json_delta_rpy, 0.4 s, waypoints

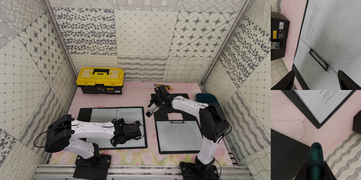R 379 -31 107, 46 32 -83, 40 75 52, 27. L 184 167 105, 68 15 -71, -61 -42 -67, 78. Camera -208 67 902, 66 4 -75, 8 -100 3

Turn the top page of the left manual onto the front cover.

{"right": {"position": {"x": 31.0, "y": 1.9, "z": 25.3}, "rotation": {"roll": 2.2, "pitch": -7.4, "yaw": -3.0}, "grip": 0.00}, "left": {"position": {"x": -25.9, "y": -55.1, "z": 9.9}, "rotation": {"roll": 3.7, "pitch": -4.8, "yaw": -3.9}, "grip": 0.92}}
